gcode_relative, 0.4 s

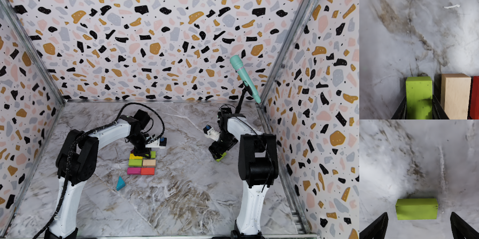R 390 -289 37, 4 0 -100, 66 -75 3, 83. L 392 52 20, 0 -30 -95, -100 -2 1, 29. Camera -129 -63 897, 64 -3 -77, -2 -100 3

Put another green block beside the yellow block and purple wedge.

T1 G91 G1 X0.2 Y-0.2 Z0.4 A-0.4 B-0.3 C0.0 S83.4
T2 G91 G1 X0.4 Y-0.8 Z0.5 A0.1 B-0.1 C0.1 S22.1
